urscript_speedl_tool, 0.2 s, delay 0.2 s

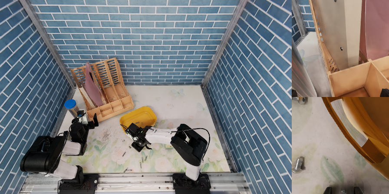R -41 887 328, -19 97 16, 61 -1 79, 27. L -378 783 480, -13 20 97, 99 3 13, 93. Camera 901, 0 77 63, 100 -1 0

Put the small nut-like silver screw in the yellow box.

speedl(in_tool([0.036, -0.003, -0.080, -0.02, 0.03, -0.01]), a=5) # right
rq_move(252) # right
speedl(in_tool([0.000, 0.000, 0.000, 0.00, 0.00, 0.00]), a=5) # left
rq_move(1) # left
